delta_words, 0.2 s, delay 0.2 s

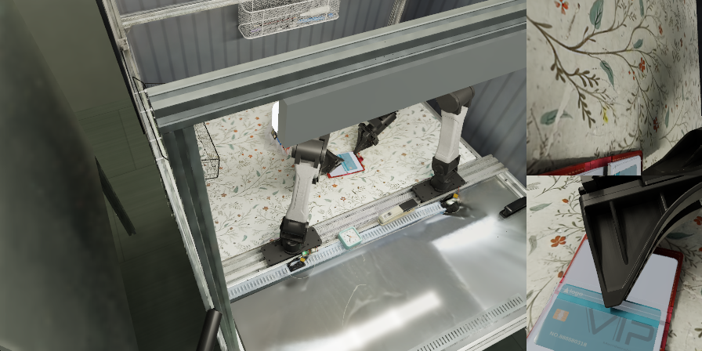R 371 1156 979, -72 50 -49, -56 1 83, 0. L 304 1152 927, 59 43 68, 44 -88 17, 12. Camera 1173, 0 80 60, 100 0 0

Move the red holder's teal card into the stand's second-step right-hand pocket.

R right 7 down 8 away 3 tipaway 1 cw 1 tipright 3 L near 3 cw 1 open 2
